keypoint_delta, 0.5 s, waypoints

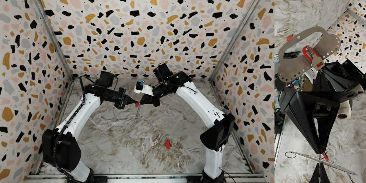R 41 618 443, -69 72 -4, 0 5 100, 2. L 0 614 444, 85 51 13, 28 -64 71, 2. Camera 875, 2 77 64, 100 -2 0

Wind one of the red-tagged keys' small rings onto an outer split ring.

R500499500500501508500500499 L495505505506495484505494498
